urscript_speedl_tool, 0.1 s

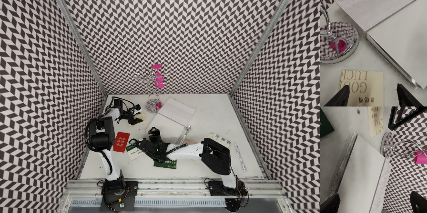R -47 781 392, -10 48 87, -7 -88 47, 93. L -160 803 550, 74 60 29, 33 6 -94, 67. Camera 881, -1 78 63, 100 1 0

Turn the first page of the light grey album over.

speedl(in_tool([0.017, -0.104, 0.012, -0.10, 0.01, -0.05]), a=5) # right
rq_move(0) # right
speedl(in_tool([0.000, 0.000, 0.000, 0.00, 0.00, 0.00]), a=5) # left
rq_move(69) # left
